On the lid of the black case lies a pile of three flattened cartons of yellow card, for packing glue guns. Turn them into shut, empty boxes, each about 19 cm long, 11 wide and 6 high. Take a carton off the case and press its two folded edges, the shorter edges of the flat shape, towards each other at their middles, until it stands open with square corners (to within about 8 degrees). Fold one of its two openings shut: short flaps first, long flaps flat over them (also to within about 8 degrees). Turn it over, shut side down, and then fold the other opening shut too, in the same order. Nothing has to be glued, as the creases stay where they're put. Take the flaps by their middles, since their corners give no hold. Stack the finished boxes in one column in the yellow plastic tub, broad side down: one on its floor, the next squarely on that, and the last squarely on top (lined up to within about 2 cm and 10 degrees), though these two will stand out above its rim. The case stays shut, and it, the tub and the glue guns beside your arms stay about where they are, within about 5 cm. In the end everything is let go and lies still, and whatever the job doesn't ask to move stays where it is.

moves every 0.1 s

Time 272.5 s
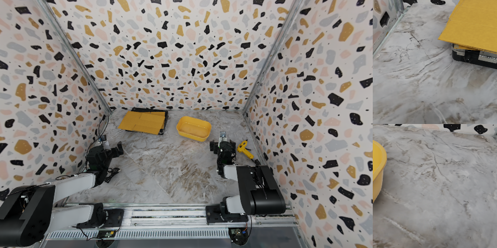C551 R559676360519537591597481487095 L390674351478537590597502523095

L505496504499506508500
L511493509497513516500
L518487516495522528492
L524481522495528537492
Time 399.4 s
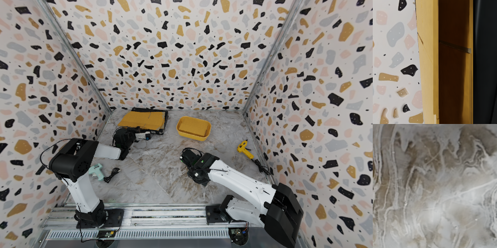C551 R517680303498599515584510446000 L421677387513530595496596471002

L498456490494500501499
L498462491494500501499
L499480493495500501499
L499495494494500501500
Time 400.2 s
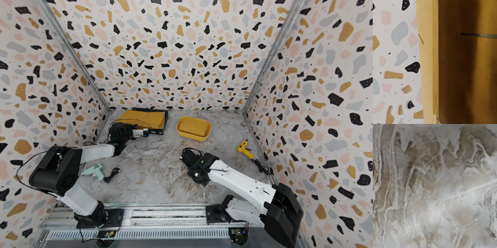C551 R517680303498599515584510446000 L421670384513538592495593463001

L500486500503499499500
L500486500503499499500
L500490501
L500496501
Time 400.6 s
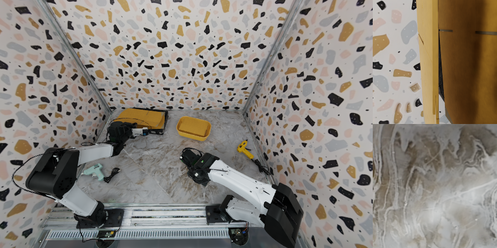C551 R517680303498599515584510446000 L420666384513535593495594466001

hold
L500503500
L500502500
L500502500
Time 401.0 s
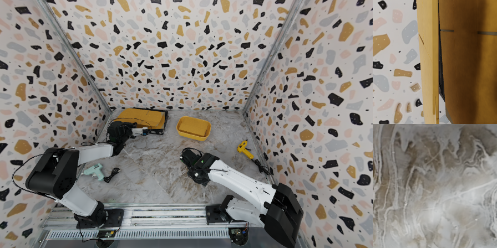C551 R517680303498599515584510446000 L420665384512535593496594465001

L500502500
L500502500
hold
L500502500
hold
L500502500
R502500498 L505501491
R504500496 L509500483
R504500496 L516498464499502500500
R504500495 L523495449499504500500
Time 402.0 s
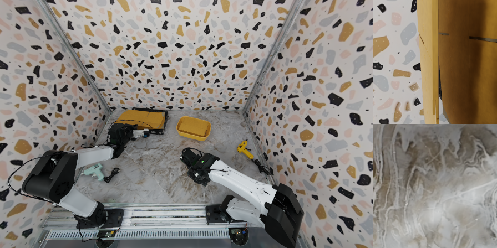C551 R517679303498599516584510447000 L424665379513535593495594465001

R504501495 L527492439499506500500
R504502496 L528493437499508500500
R505502496 L527498436497508501500
R505503496 L525504436496508502500
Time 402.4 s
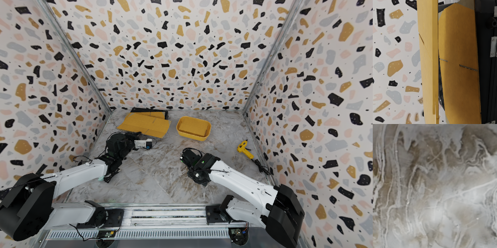C551 R517679303497599516584511447000 L436659359524533591492594468001

R505503496 L527511436494509503500
R505503496 L527517437494508503500
R504503496 L529526441493508504500
R503502498 L529533444493507504500
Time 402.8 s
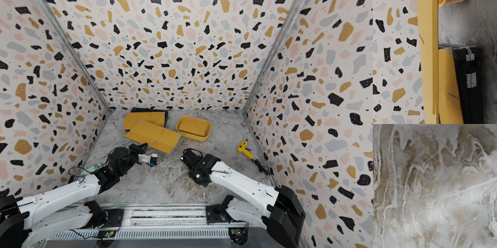C551 R518680302497599516584511447000 L450660339537535586487594468001

R502501498 L529537447494506504500
L528536448495505504500
L524535455497504503500
L521536462498503502500
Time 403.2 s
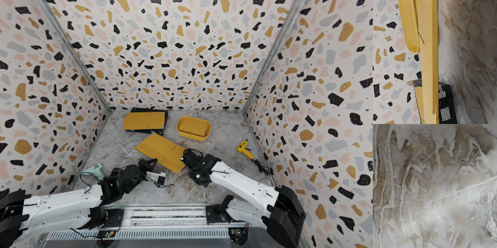C551 R518680302498599515584510447000 L463669321546541579479591465001

L513545474498502501500
L508548483499503500500
L503543493500503498514
L502534498501503496506
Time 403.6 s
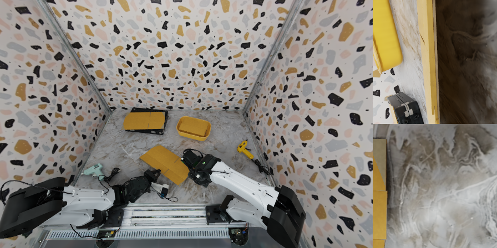C551 R518680302498599515584510447000 L465688314546548574470587462007

L504518500501503494513
L504510500500503494508
L501504498499502496515
L496508495497501500508
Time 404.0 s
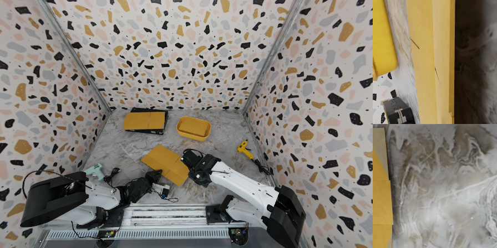C551 R518680302498599515584510447000 L467691315549546574473589462020

L490511488493501504500
L485512482491501507500
R500500501 L479511476489501508500
R499501501 L475512471488501510500
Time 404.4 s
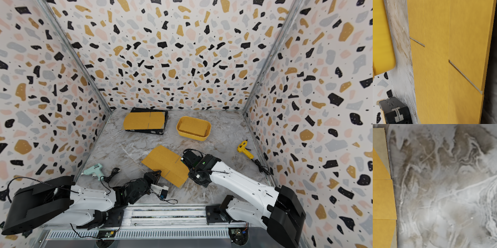C551 R518680302498599515584510447000 L465688311549549572474587458024

R497502502 L470512472488499511500
R495504504 L467512474488498511500
R493506505 L465506485483489509507
R491508507 L465500495478482507507
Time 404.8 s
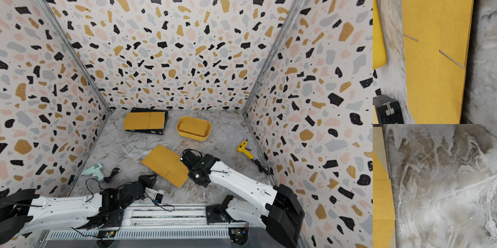C551 R518681302499599514584509447000 L461684305548557567476582448029

R489508508 L470495508472474504511
R488508509 L471495516468470502508
R488508510 L473508522464467501512
R487508511 L476520523461467501508
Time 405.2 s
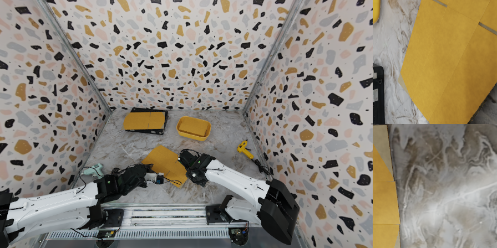C551 R516683303499599514584508447000 L457676314534568566498570429042

R487508511 L481528524459467499513
R486508511 L486526524460467496509
R485507512 L490522524461467493513
R485507512 L493519523461467492508
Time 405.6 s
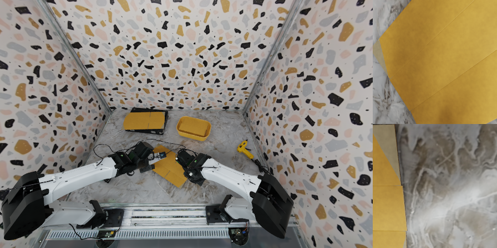C551 R513686305500599514584507447000 L453680330517588545536537415060

R486505512 L493519522461466492512
R486503511502500502500 L494519520460466492509
R489500510502500502500 L494519515461468493512
R490499509502500503500 L493519511461469493507
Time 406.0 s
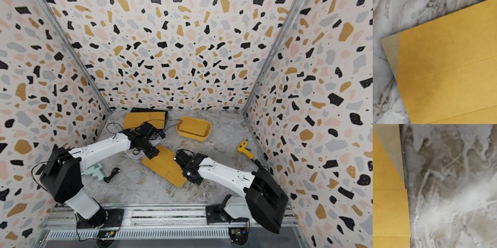C551 R512688305500599513584507447000 L453681343516595526565510425074

R491497508502500503500 L493517502466475495507
R491497508502500503500 L493515494471480496500
R492497507 L494513484478489498500
R492497507 L495511480483495500500
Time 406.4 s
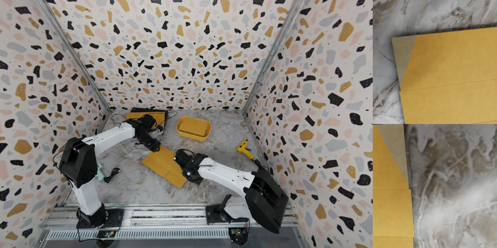C551 R511688306499599514584508447000 L452683349519598508581489442080

R493497506 L496511481487498501500
R495498505 L496511484490499501500
R498499502 L496511486491500501500
L496511487491500502500
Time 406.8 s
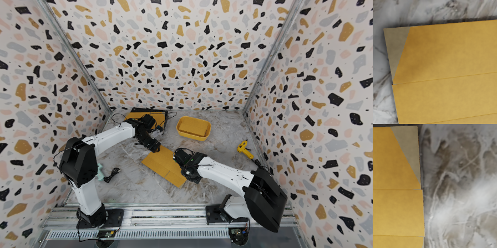C551 R509687307498599516584510447000 L452684347520598504582486444080

L495511489492501502500
L496507493495500501500
L498502497
hold
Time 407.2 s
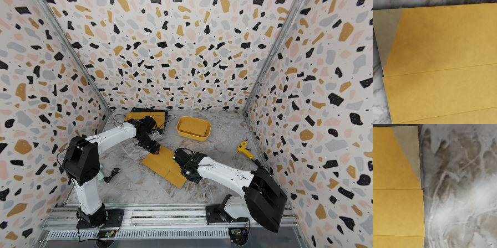C551 R509687307498599516584510447000 L451686345519598498582484445080

hold
hold
hold
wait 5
L500498501
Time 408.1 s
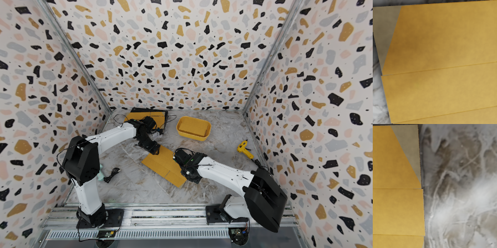C551 R509687307498599515584510447000 L451687344519598498582483445080

L500497501
L500497501
R500508501499499500500 L498505501501500500500
R499516502 L497512501500499501500
R499528503498497500500 L494523501499498502500
R500538503497496501500 L493531502499496502500
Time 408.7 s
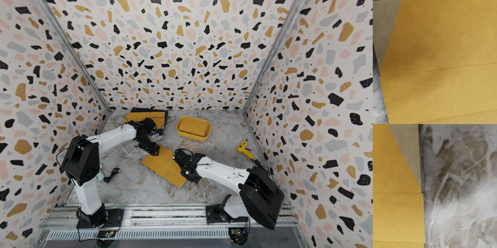C551 R509692308498599514585509448000 L450690344518598498582483446080

R500536503498496501500 L493533502499496502500
R498528503499497502500 L495532503499497502500
R495519504501497503500 L498526505
R496515503501498502500 L499524505
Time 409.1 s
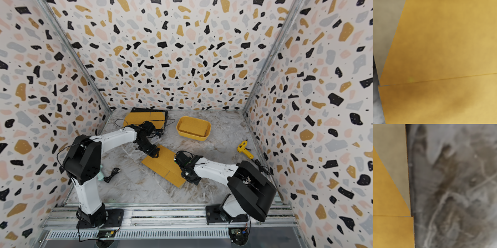C551 R509700308497599512586509450000 L449695344519598498583483447080

R499511501 L498519503
R501508500 L497516501498499502500
R502506499 L497514500498499503500
R503506498 L497514500497499503500
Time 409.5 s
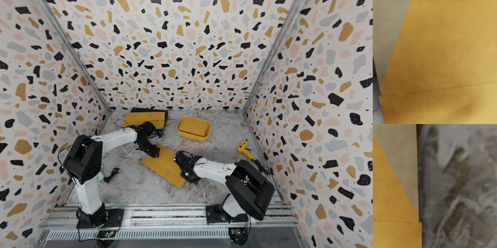C551 R508700309496599512586510450000 L450696345519598499583483447080

R504506497 L497514499497499503500
R504506497 L496514499497499503500
R504505497 L497511499498499503500
R503504498 L498505501
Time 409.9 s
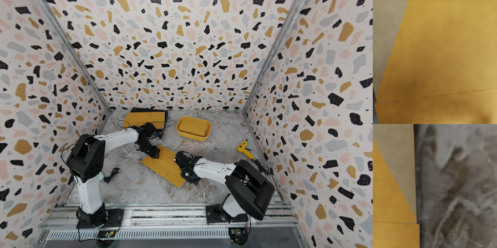C551 R508701309496599512586510451000 L449699344518598497584483448080

R503504498 L498503501
R503504498 L499502501
R503504498 L499502500
R503504498 L500502500
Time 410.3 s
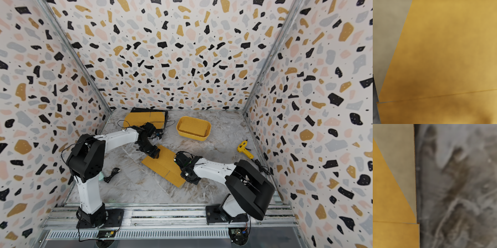C551 R508701309496599512586510451000 L449699344517598498584484448080

R503504498 L500502500
R503504498 L500502499
R503504498 L500502499
R503504498 L500502498
R503504498 L500502498
R503504498 L500502498
R503504498 L499497498
R503504498 L499492499
R503504498 L499492498
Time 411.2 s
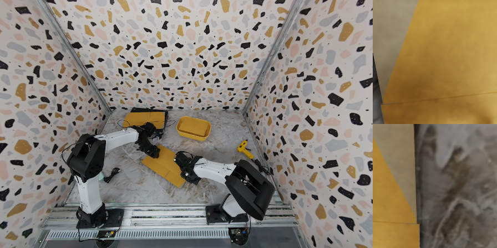C551 R508701309496599512586510451000 L449699345516599498584485448080

R503504498 L500492499
R503504498 L501494499
R503504498 L503496498
R503504498 L507497495
R503504498 L510498493
R503504498 L511498491
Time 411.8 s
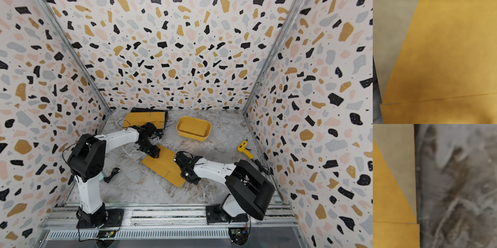C551 R508701309496599512586510451000 L449699345516599498585485449080

R503504498 L513498489
R503504498 L511498490
R503504498 L509498492
R503504498 L506498493
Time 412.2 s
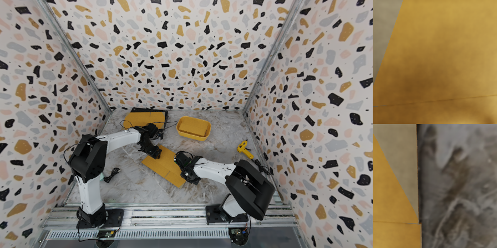C551 R508701309496599512586510451000 L451699344515599498585487449080

R503504498 L506497493
R503504498 L506497493
R503504498 L506498493
R503504498 L506498493
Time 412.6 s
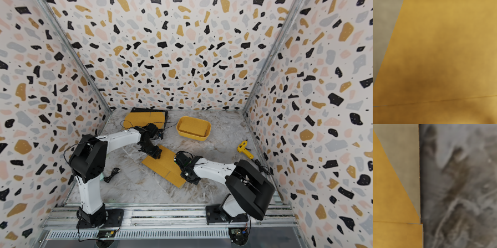C551 R508701309496599512586510451000 L451699344514599498585487449080

R503504498 L505498494
R503504498 L503498495
R503504498 L502498496
R503504498 L502498496
R503504498 L502498496
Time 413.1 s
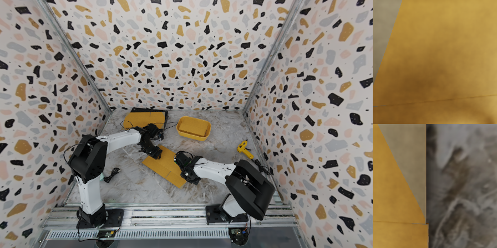C551 R508701309496599512586510451000 L452699343515599499585487449080

R503504498 L502498496
R503504498 L502498496
R503504498 L501498498
R503504498 L501498498
R503504498 L501498499
R503504498 L501498499
R503504498 L501498499
R503504498 L501498499
R503504498 L501498499
R503504498
R503504498
R503504498
R503504498
R503504498
R503504498 L502499498
R503504498 L504499498
R503504498 L505499497
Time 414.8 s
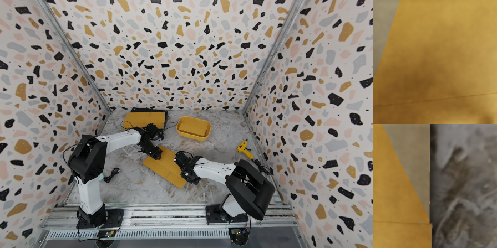C551 R508701309496599512586510451000 L452699342516599498585485449081

R503504498 L507499497
R503504498 L506499497
R502504498 L506499497
R501504499 L505499498
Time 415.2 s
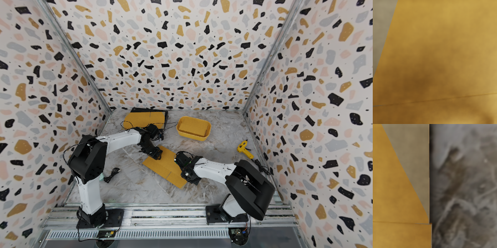C551 R509701308496599512586509451000 L453699342516599498585485449081

R501504499 L505499498
R501504499 L505499498
R501504499 L505499498
R501504499 L505499499
R501504499 L505499499
R501504499 L504499499
R500504500 L504499500
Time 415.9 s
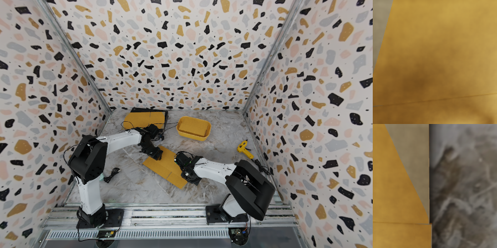C551 R509701308497599511586508450000 L453699341515599498585486449081

R499504500 L503499500
R499504501 L502499501
R499504501 L502499501
R499504501 L502499501
R499504501 L502499501
R499504501 L502499501
R499504501 L502499501
R499504501 L502499501
R499504501
R499504501
R499504501
R499504501 L503499500
R498504501 L504499499
R498504501 L506499498
R498504501 L507499497
R498504502 L506499497
R498504502 L505499497
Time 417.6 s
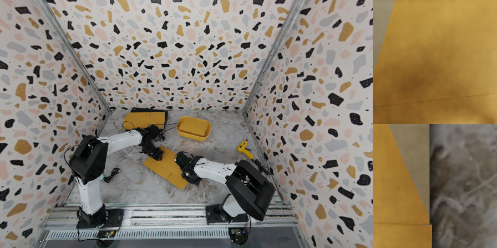C551 R510701307498599510587507450000 L454699341515599498585486449081

R496504504 L503499499
R495504504502500502500 L503499499
R495504504502500502500 L503499499
R495504504502500502500 L503499499
R495504504502500502500 L503499499
R495504504502500502500 L503499499
R495504504502500502500 L502499499
R495504504502500503500 L502499499
R495504504502500503500 L502499499
R495504504502500503500 L502499499
R495504504502500503500 L502499499
R494504504502500503500 L504499498499500498500
R494504505502500503500 L506500497498500497500
R493504505502500503500 L508500495498501496500
R492504505502500503500 L510501493497502495500
R492503505502500503500 L510499493496502494500
R492503505502500503500 L510497493496502493500
R492503505502500503500 L510493493495502492500
R492503505502501503500 L510489492494502491500
R492503505503501503500 L511484493493502489500
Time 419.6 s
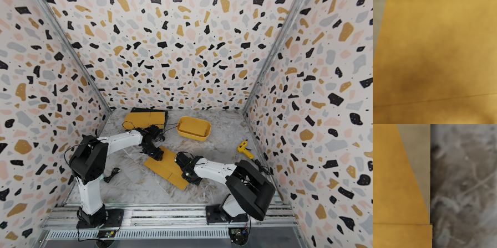C551 R511701307499600509587506451000 L455699341516599497585485449081

R492503506503501503500 L511480493492502487500
R492504506503501503500 L511474492492503485500
R493504506503501503500 L512470492491503484500
R493503506503501504500 L512465491490503483500
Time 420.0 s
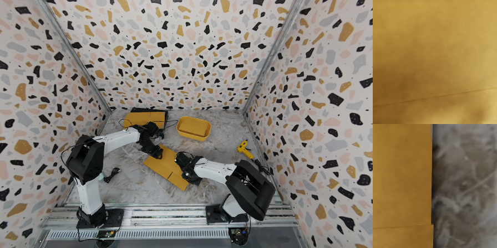C551 R511701307499600509587506451000 L456693340524597493583476450081

R493503506504501506500 L512462491490503483500
R493502505507500511500 L513462489491502486500
R493501505510499515500 L513461488493502488500
R492500505512498519500 L516465486495501493500
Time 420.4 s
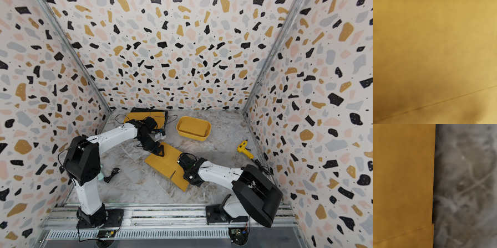C551 R511701307491598515586516451000 L463682337539591484576458450081

R492499505513498520500 L512470488
R492498505513497520500 L509476493502497504500
R493497504512497519500 L505480497504495506500
R493497504509497513500 L496488506505494507500
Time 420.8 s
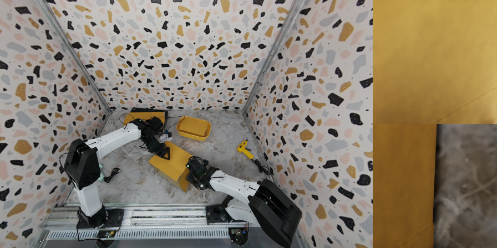C551 R511701307474593525582535454000 L472675329542588478572453449081

R493497503508497511500 L494492510505493507500
R494497503507497510500 L494495512506493507500
R495497503507498510500 L495496513507494507500
R495496503505498509500 L495497513507494506500
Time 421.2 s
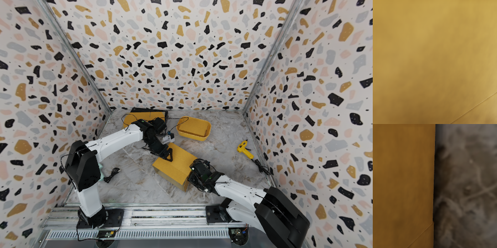C551 R510701307464588530578546458000 L476673326541588476573453451081

R495496503504498507500 L494497515507494506500
R495496503504498506500 L495498514508495506500
R495496502504499505500 L497497513508496505500
R495496502504499504500 L496498513507496504500
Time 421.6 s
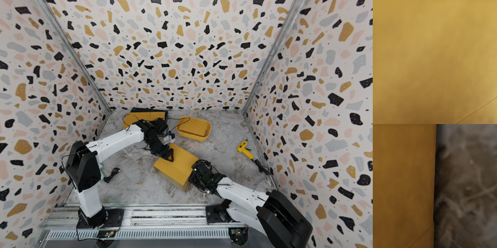C551 R510701307460586531577550459000 L477673325540589478575455452081

R495496503503499504500 L497497512507496503500
R495496504503500503500 L499496511507497503500
R495496504503500503500 L501496511507497502500
R495496504503500503500 L501496511507498502500
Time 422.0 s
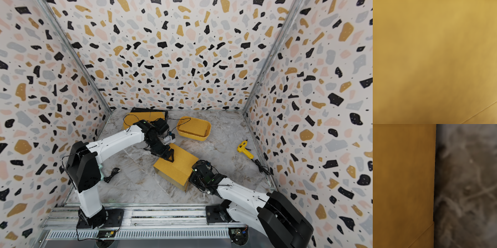C551 R510700307460586532576550460000 L477673325538590479576457452081

R496496504502500503500 L500496511506498501500
R495496504502500503500 L500496511506498501500
R495496503502500503500 L500496511506498500500
R495496504502500503500 L500496511506498500500
R495496504502500503500 L500496511506498500500
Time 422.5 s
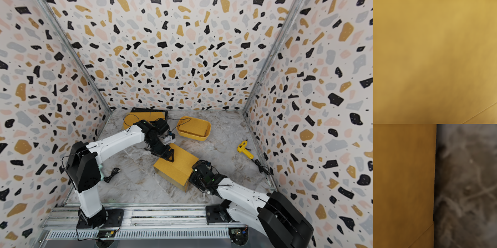C551 R510700307460586532576550460000 L477673325538590480577457452081

R495496504502500503500 L500497511505499500500
R495496504502500503500 L499497510505499500500
R495497504502500502500 L498498509504499501500
R496497503502500502500 L497499507503499501500
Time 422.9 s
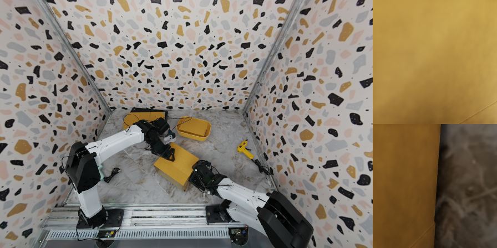C551 R510700307459585532576551460000 L478672326538591482577458451081

R496497503 L498500507
R498497503 L498500506
R498497503 L497501505
R498497502 L497501504
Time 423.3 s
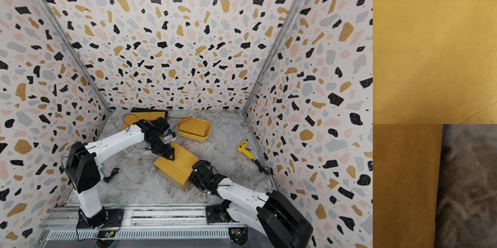C551 R510700308459585533576552460000 L478671327538591483577459451081

R498497502 L497502503
R499497502 L497502502
R499497502 L496502502
R499497502 L497502502
R499498501 L497502502
R499498501 L498501501
R499498501 L498501500
R499498501 L498501500
R499498501 L498501500
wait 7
L499505499
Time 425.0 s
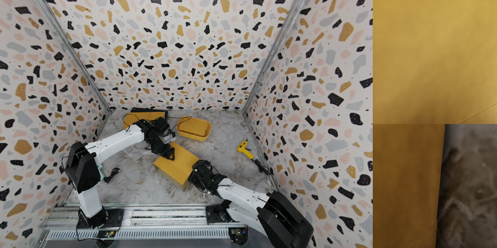C551 R509700308458584533575553461000 L477671327538591484577460451081

L499508499
L499513500
L499519500
L499521500
L499521499
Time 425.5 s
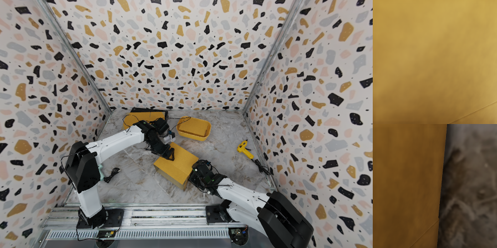C551 R509700308458584534575553461000 L477673328538591484577459452082

L500517499
L500514499
L500512499
L500512499
